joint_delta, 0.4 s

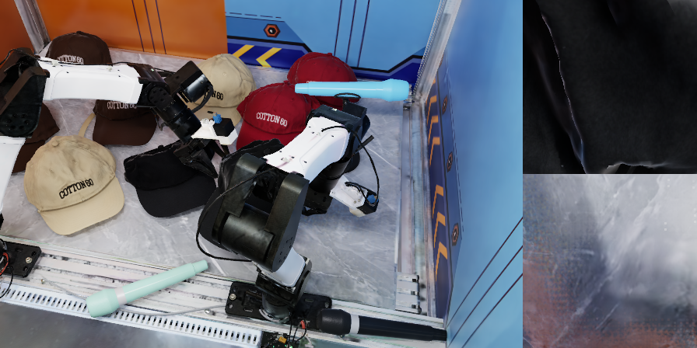R joints -20 68 50 -67 -13 82, 192 -336 111, 16 17 -97, -97 19 -13, 46. L joints -46 124 97 -38 39 53, 269 -126 94, -22 -67 -71, -95 31 0, 53. Camera -423 -351 881, 65 12 -75, 19 -98 0

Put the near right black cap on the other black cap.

R643526595466415619499 L517404471471564523499
